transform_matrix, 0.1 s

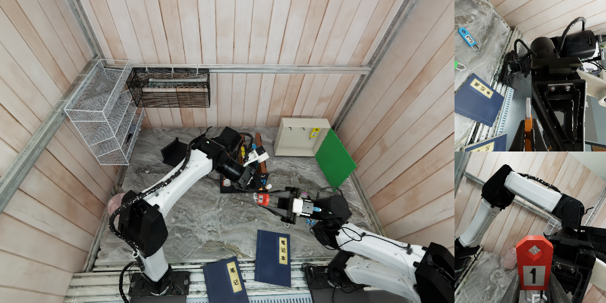R 160 -33 318, 9 96 27, 87 -21 44, 29. L 203 -37 294, -44 -81 -38, -47 -15 87, 5. Camera -106 90 878, 62 -3 -78, -4 -100 1
right matrix: -0.480 0.873 0.093 0.160 -0.196 -0.210 0.958 -0.033 0.855 0.441 0.271 0.318; gripper: 0.029
left matrix: 0.765 -0.474 -0.436 0.203 -0.560 -0.154 -0.814 -0.037 0.319 0.867 -0.383 0.294; gripper: 0.005

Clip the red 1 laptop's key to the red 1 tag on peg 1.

right matrix: -0.480 0.872 0.093 0.160 -0.195 -0.210 0.958 -0.033 0.855 0.442 0.271 0.318; gripper: 0.000
left matrix: 0.768 -0.489 -0.414 0.207 -0.549 -0.170 -0.818 -0.037 0.330 0.855 -0.399 0.290; gripper: 0.000
